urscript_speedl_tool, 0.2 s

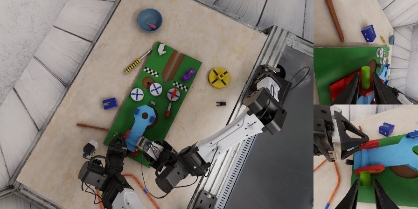R -41 753 -75, -72 65 23, 47 22 85, 33. L -146 758 -33, 4 61 79, 29 -76 58, 27. Camera 845, 0 99 13, 100 0 0

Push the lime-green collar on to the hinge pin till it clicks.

speedl(in_tool([0.049, 0.082, -0.084, -0.01, 0.00, 0.10]), a=5) # right
rq_move(166) # right
speedl(in_tool([-0.026, -0.010, 0.002, 0.05, -0.11, -0.04]), a=5) # left
rq_move(180) # left
